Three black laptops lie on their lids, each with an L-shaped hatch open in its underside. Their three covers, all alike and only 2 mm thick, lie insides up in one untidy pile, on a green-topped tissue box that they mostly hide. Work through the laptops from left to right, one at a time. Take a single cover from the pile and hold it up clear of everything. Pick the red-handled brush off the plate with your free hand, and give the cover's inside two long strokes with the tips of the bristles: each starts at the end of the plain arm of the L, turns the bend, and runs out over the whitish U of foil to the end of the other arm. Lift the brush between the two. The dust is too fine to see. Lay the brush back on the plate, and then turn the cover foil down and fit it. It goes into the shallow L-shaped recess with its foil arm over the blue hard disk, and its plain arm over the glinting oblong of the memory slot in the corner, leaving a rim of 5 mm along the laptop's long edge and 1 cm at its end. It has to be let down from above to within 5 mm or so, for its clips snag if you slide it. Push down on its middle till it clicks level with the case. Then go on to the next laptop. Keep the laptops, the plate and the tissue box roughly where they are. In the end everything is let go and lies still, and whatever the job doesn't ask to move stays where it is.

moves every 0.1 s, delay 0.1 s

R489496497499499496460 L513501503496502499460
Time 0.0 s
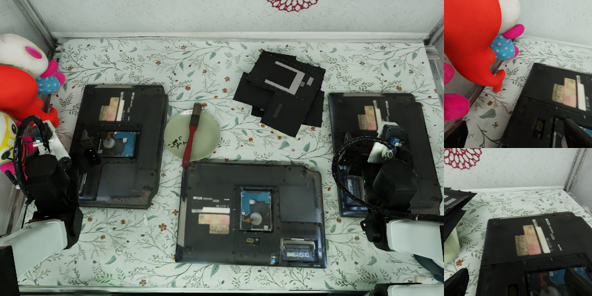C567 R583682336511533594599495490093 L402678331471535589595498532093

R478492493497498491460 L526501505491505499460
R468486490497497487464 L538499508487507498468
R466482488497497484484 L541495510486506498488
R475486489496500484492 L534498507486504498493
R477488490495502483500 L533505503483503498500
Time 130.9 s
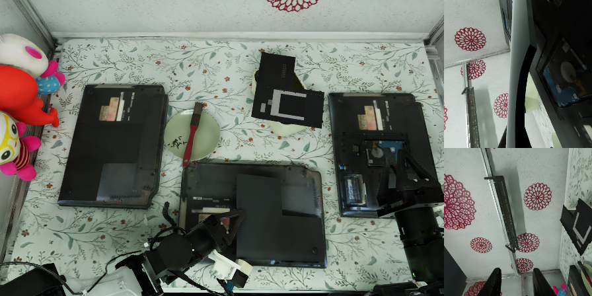C567 R575635306489495599488599503030 L509676286577525558468595501002

L504494497501503497498
L503494497501503497498
L503496497501503498498
L503497497500503498498
L503498497500503499498
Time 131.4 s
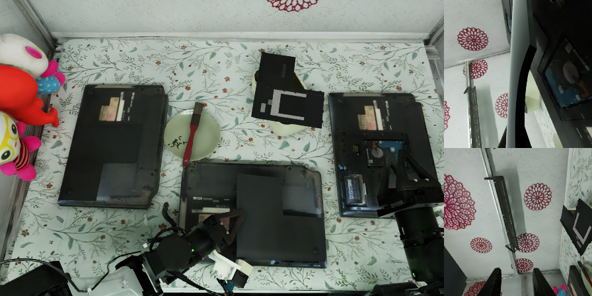C567 R575635306489495599488599503030 L509675286578523558470595502002

L503498498
L502498498
L501498499
hold
hold
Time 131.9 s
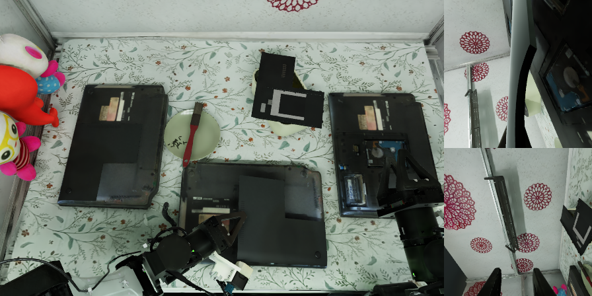C567 R575635306489495599488599503030 L510675285579523556470595503002

hold
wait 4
L500499502501499498498
L501499503502499497498
L500503503503499497498
L499510502
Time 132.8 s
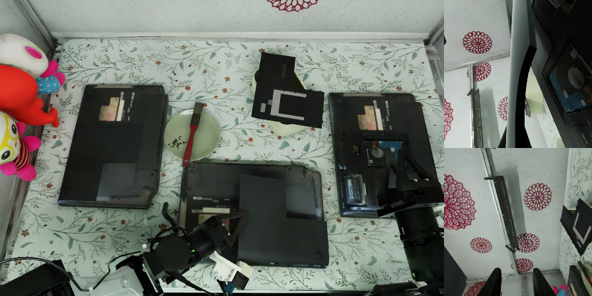C567 R575635306489495599488599503030 L510674286580521556472596504002

L498513501
L498513501
L499511501500499500498
L498511501
L498509500
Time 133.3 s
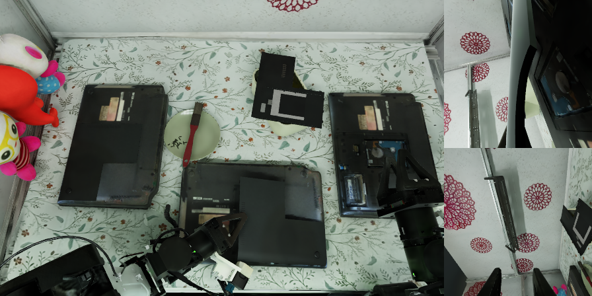C567 R575635306489495599488599503030 L510679286580521556472596504002

L498511500497499501514
L497512500496499503511
L497510500494498503524
L498510500493498503515
L498508501492498502524
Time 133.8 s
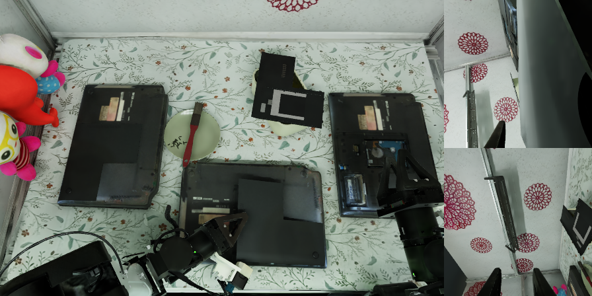C567 R575635306489495599488599503030 L510681286580522556471596503023

L499507502492498502516
L500507503492498502524
L501507503492498502517
L502507504491498502525
L502507504491498502516
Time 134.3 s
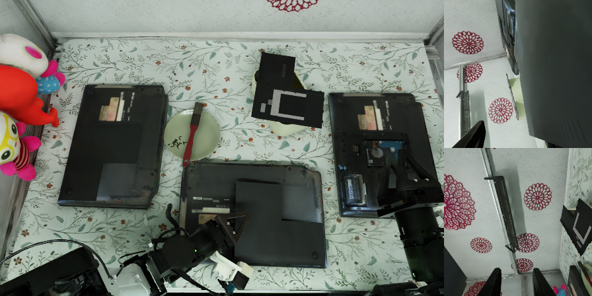C567 R575635306489495599488599503030 L510681286579527555470595498062

L502505504493498501518
L501504505494498500511
L500505504495499500506
L500504504496499500500
L500503503496499500500
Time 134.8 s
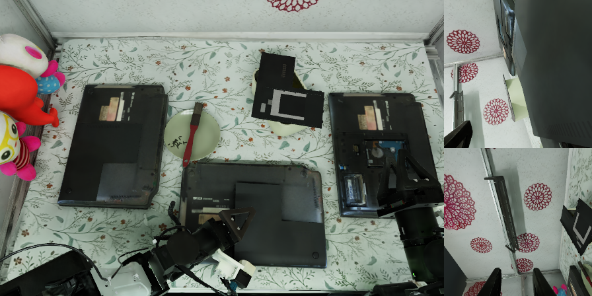C567 R575635306489495599488599503030 L511681286578529555469595493084

L500503503497499500500
L500503503497499500500
L500502503497499500500
L500502503
L500502501
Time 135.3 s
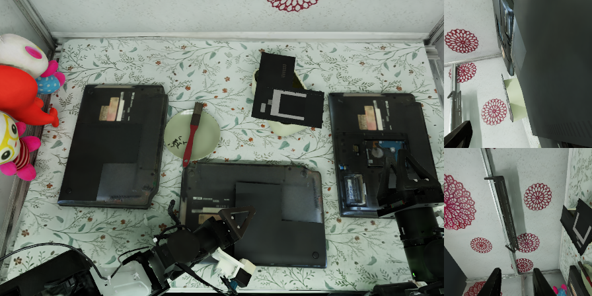C567 R575635306489495599488599503030 L511682287578530555469595491084

hold
hold
hold
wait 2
L496499500
L492498499
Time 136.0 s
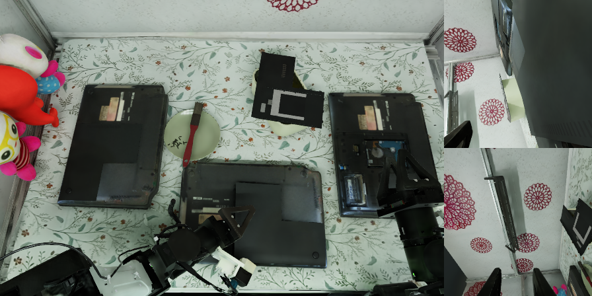C567 R575635306489495599488599503030 L511682287578531554469595490084

L486500499500501501500
L481504498
L478508495498501505500
L478509493497501506500
L480504490497501508500
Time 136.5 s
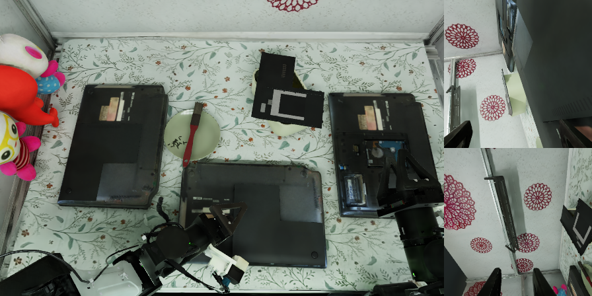C567 R575635306489495599488599503030 L506679288578530555471595489084

L481503489495500510500
L487508488492501515460
L491515489489500519460
L499523491486501524460
L502527491484500527460
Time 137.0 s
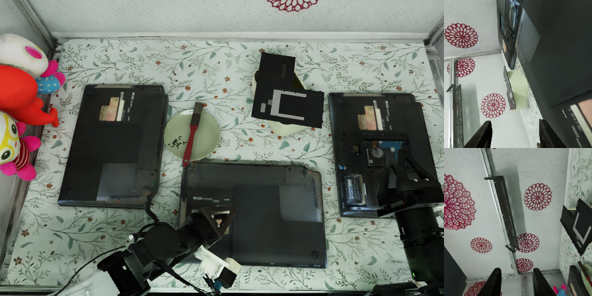C567 R575635306489495599488599503030 L503673286576536554466593486041

L504530489483500528463
L502531489483500529485
L501534489482500530500
L499535489482499530500
L499532487482499530500
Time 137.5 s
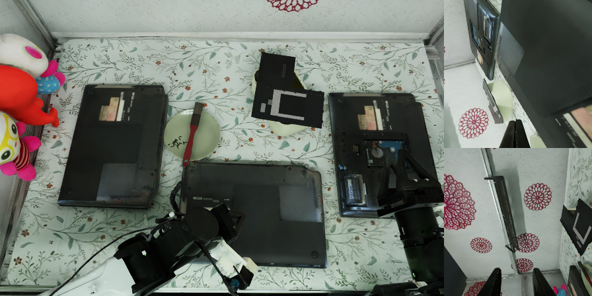C567 R575635306489495599488599503030 L510675285565562543444578473000

L498530487483500530500
L498529487483500530500
L497528486483500530500
L496528485482500531500
L494526484482501531500
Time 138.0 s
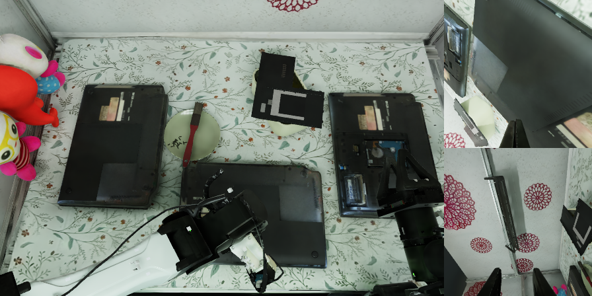C567 R575635306489495599488599503030 L518679284546584529426554461000

L493525484482501531500
L492525481482501531500
L493524480481502531500
L493523479481502529500
L488520481485502524500
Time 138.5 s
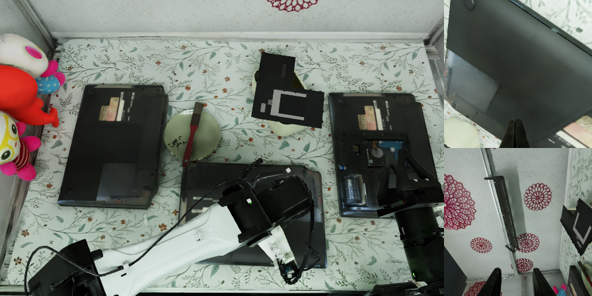C567 R575635306489495599488599503030 L524683284521597514415525454000

L485518482488502519500
L486515483491502515500
L493514487492502512500
L497514489493502510500
L497515490493502510500
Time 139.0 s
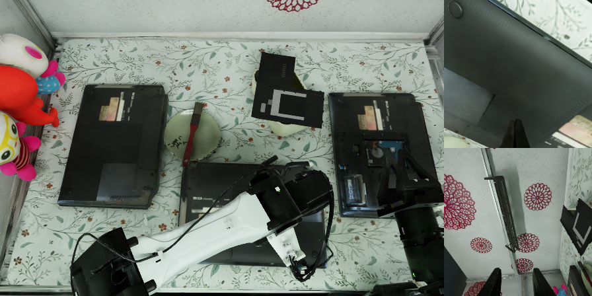C567 R575635306489495599488599503030 L526684283509599506412511453000

L497515490494502509500
L496514490494502509500
L493514489495502508500
L492514488495502508500
L491514488495502508500
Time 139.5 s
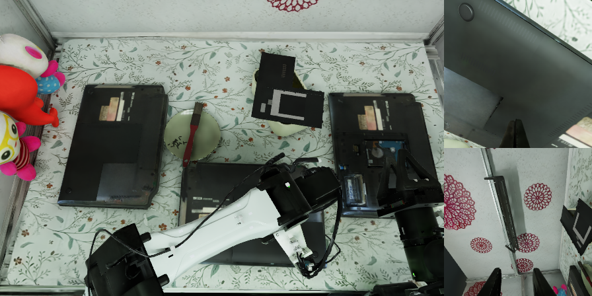C567 R575635306489495599488599503030 L528685284508600505412509453000

L491514488495502508500
L491514489495502507500
L492512491496502506500
L494508494497501504500
L496504497499501503500
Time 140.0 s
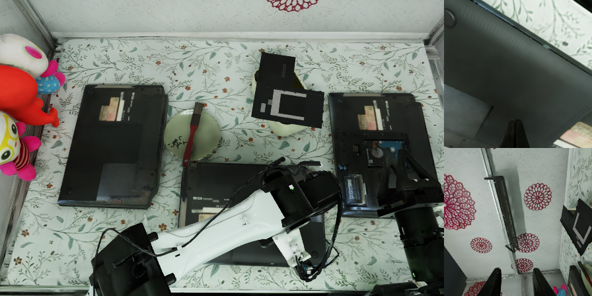C567 R575635306489495599488599503030 L527688282503600501412503453000

L497503498
L499502499
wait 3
L501504502501500499500
L502508503
L502514503
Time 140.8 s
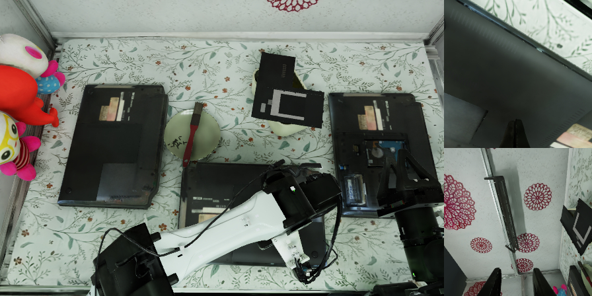C567 R575635306489495599488599503030 L526689280501600500411501454000

L503517503
L501518502
L500516502500500500500
L500516502
L500517502500500501500
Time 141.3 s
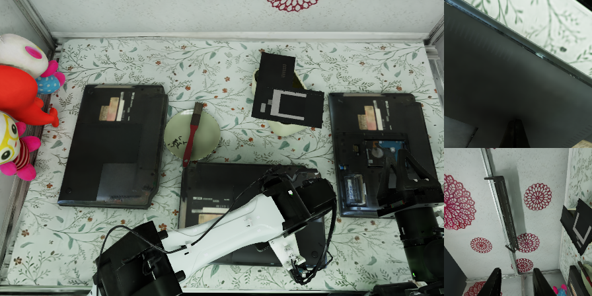C567 R575635306489495599488599503030 L525695280500600499411500454000

L498524500499500503500
L495533499498500505500
L492541498497500507500
L490548497496500508500
L489552496496500509500
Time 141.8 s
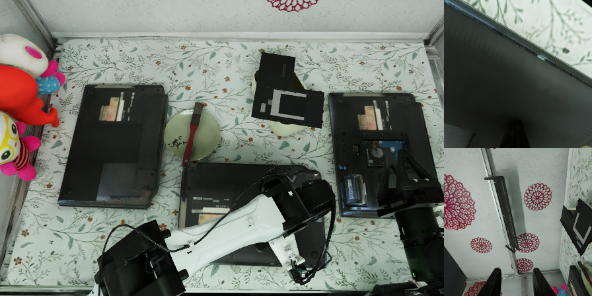C567 R575635306489495599488599503030 L525697280500600499411499454000

L488553496496500509500
L487555495496500509500
L487556495496500510500
L487557496496500509500
L487559495496500510500
L486560495495500510500
L486562495495500510500
L486561495495500510500
L485561494495500510500
L485563494495500510500
L484565494495500511500
L483567494495500511500
L483568493495500511500
L483568493495500511500
L483568493495500511500
L483568493495500511500
L483568493495500511500
L483568493495500511500
L483568493495500511500
L483568493495500511500
L483568493495500511500
L483568493495500511500
L483568493495500511500
L483568493495500511500
L483568493495500511500
L483568493495500511500
L500500500500500500500
hold
L499504500
L499505500
L499497499500500500500
L497489499501500498500
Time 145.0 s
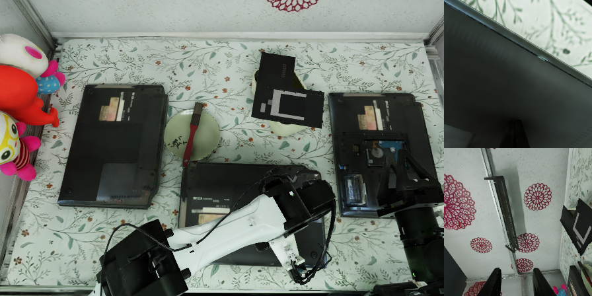C567 R575635306489495599488599503030 L525697280499600499411499454000

L496482498502500497540
L495474498502500495540
L497475499502486495528
L499477500502472495500
L500483500500455496500
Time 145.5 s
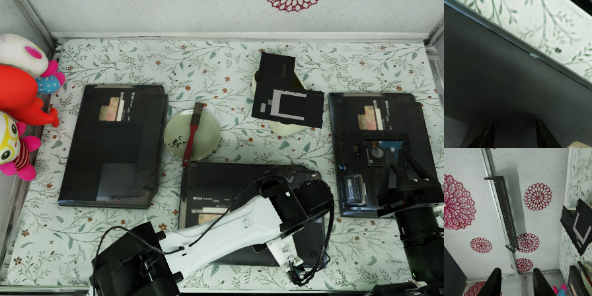C567 R575635306489495599488599503030 L524694279500600499414500450040

L499488500499443497500
L500488500499435496500
L500488500499430496500
L500488500499428496500
L501487501499427496500
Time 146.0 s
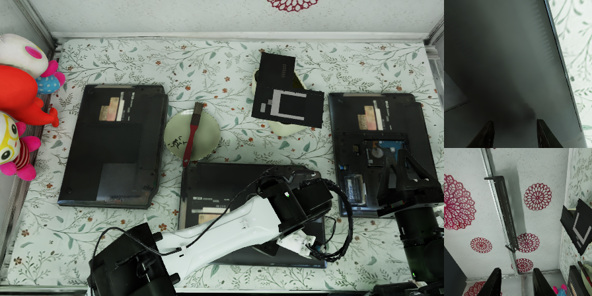C567 R575635306489495599488599503030 L523694280501600499463499407041

L502487501499427496500
L502487501499427496500
L502487502500432495500
L503487502500438495500
L493486514502453495500
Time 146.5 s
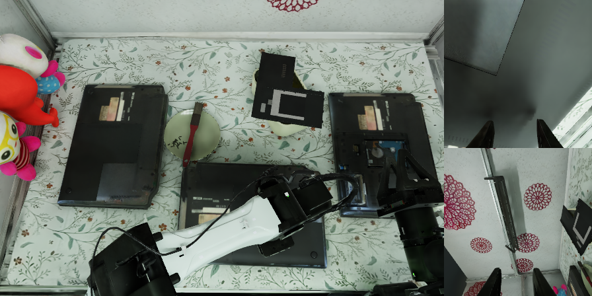C567 R575635306489495599488599503030 L521694280501600499544498410041

L483484525505465495500
L485483523505478495500
R497506506498501500508 L482481533507482494500
R493512511496502499508 L481481537509485493500
R490518516494504498500 L476483541510485494500
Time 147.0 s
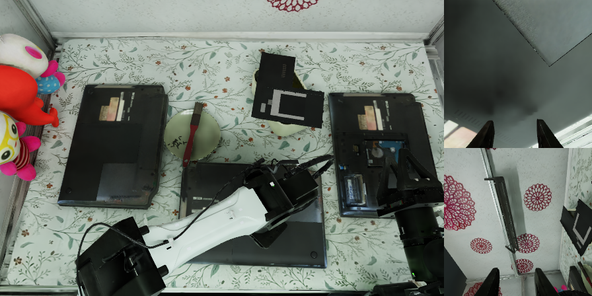C567 R574636306489496599488599502036 L514693285502600499572498431041

R489523521492506498500 L473482545511485495500
R491523523493508497500 L474482547512485495500
R493522524493509497500 L473482547513486495500
R493521524494510498500 L472482546513486495500
R491518524495510499500 L471482547513486495500
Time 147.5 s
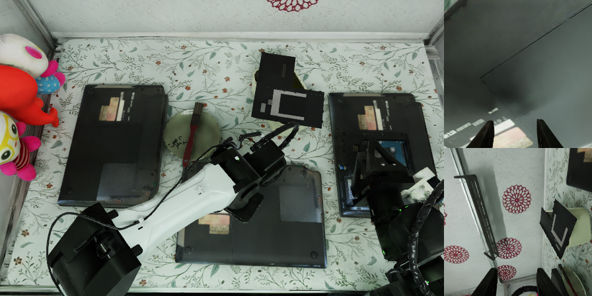C567 R567648315492513599494599487038 L502692298504600505583499444041

R490516525496509500500 L471481548513486496500
R495503518500508501500 L481483536511490497500
R494498519501508502500 L480483535511490497500
R490495522501508503500 L478483537512490497500
R485504527498508502500 L472482543513487497500
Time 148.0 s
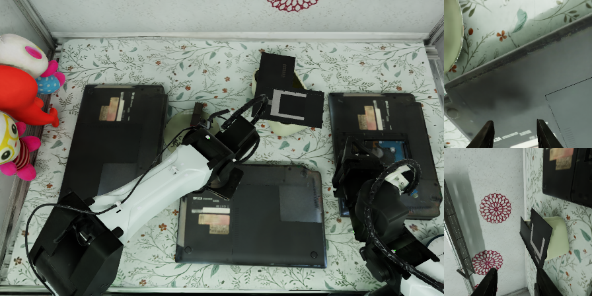C567 R564660322501525597499597475038 L493691310505599511590500456041

R490504520498506502500 L476482537512489497500
R491507518498506501500 L477481537512490497500
R490502519499507502500 L479481535512490497500
R487507522497506501500 L478481536512490498500
R488508519497506501500 L477481536512490498500
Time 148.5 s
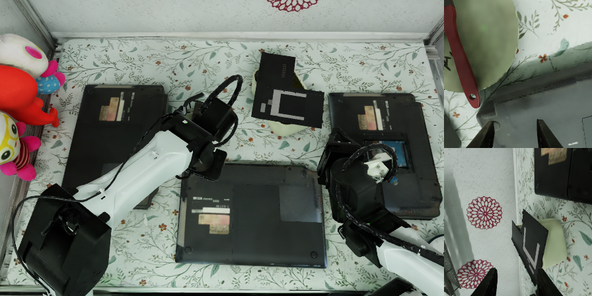C567 R559667330507533594500594467038 L484690320505598517595500468041

R494503512499505502500 L485481528511493498500
R494502510499505502500 L489481526510494498500
R495502510499504501500 L490481525510494499500
R494504510499504500500 L489481526510494499500
R495505508498503500500 L489482526510494499500
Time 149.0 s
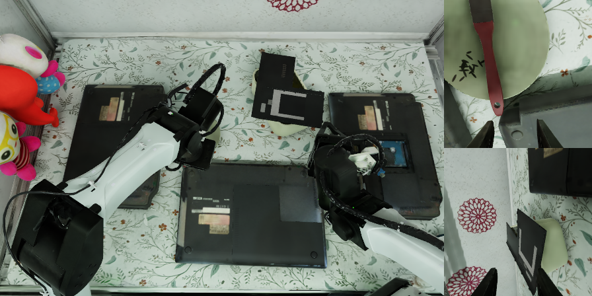C567 R556671335510537592499593463038 L478689325505598520597501474041

R495504507498503500500 L490483525510494499500
R495502508499503501500 L491484524509495499500
R495503507498503500500 L491484524509495499500
R495506506497503500500 L491485524509494499500
R496505504498503499500 L493487521509495499500
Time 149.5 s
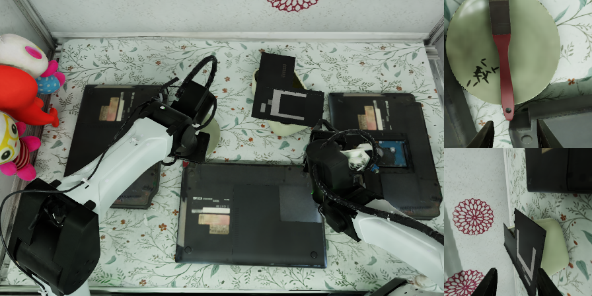C567 R555673337512538592499592461038 L476688329505597523598500478041

R498503502498503500500 L495488518508496500500
R499502501 L496488517508496500500
L496488516508497500500
L496488516507497500500
L496488516507497500500
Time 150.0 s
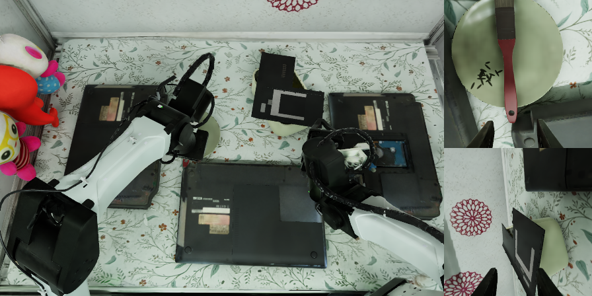C567 R554673338513539591498592461038 L475687330505597524598500479041

L496489514507497500500
R500502500 L497492510505497500500
R500502499 L499494505503498500500
L500495501
L500496501
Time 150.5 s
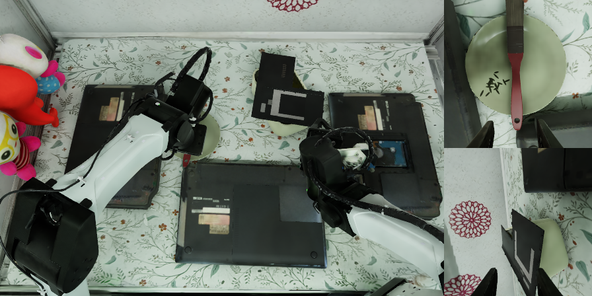C567 R554674338515540590498591460038 L474685333503596529598502482041

L501497500
L501497500
L501497499
L501497499
L501497499
L501497499
L500499499
L500500499
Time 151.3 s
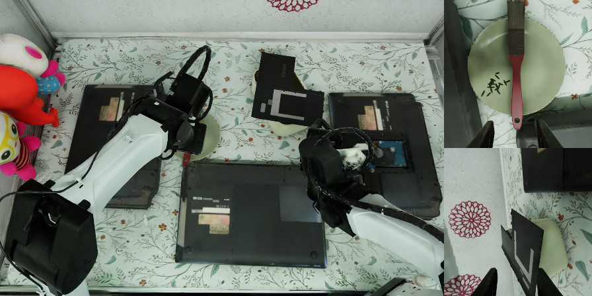C567 R554674338515540590498591460038 L474685334504595530598502482041

hold
hold
R500508502
R500516503
R500526505501499500500
R502532505
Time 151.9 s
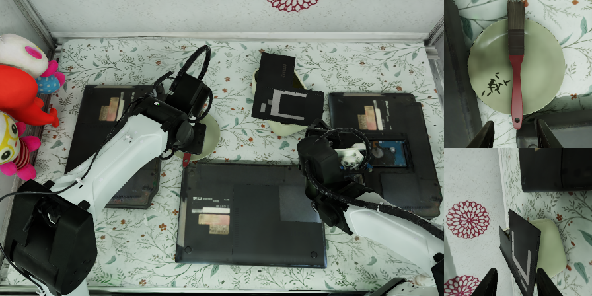C567 R554676339515541590498591459038 L474684334504595530598502482041

R504531506
R504525509
R503512514503498501500
R505505517503498501500
R505500520502498501500
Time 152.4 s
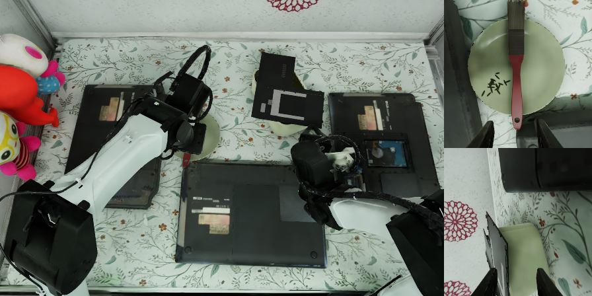C567 R554688342515541590499591458038 L474684334504595530598502482041

R503496523502498501500
R502496521502498501500
R503499517
R503498509502498500494
R502495504505498499494
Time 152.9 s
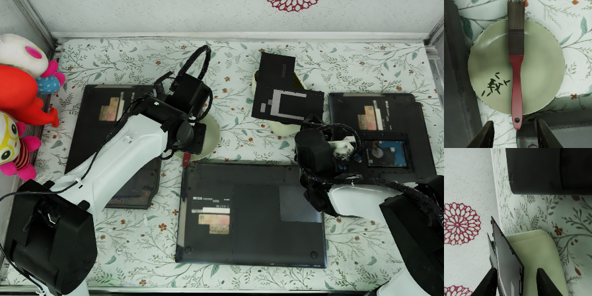C567 R555687349514539591498592460037 L474684334504595530598502482041

R501489501508498499486
R502487499511498498489
R504488496512499497482
R505487497514500496488
R504486498514500497485
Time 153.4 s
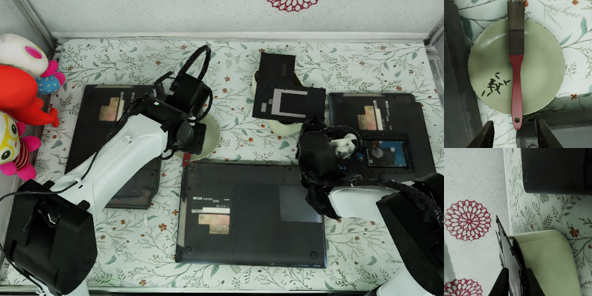C567 R555684350513530594500595470012 L474684334504595530598502482041

R503485499514500497491
R502488498510500498500
R502504494502499495500
R502499494500499497500
R502493495
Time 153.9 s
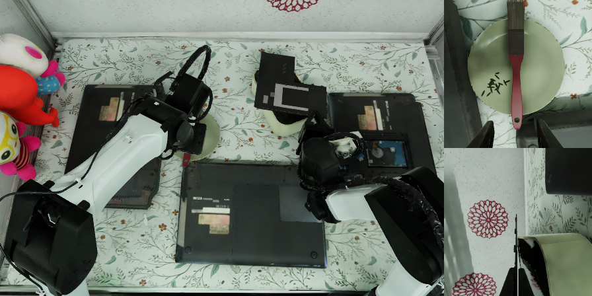C567 R555678351515516598500599483002 L474684334504595530598502482041

R502485495
R502477495
R502473496
R501474498
R501482499
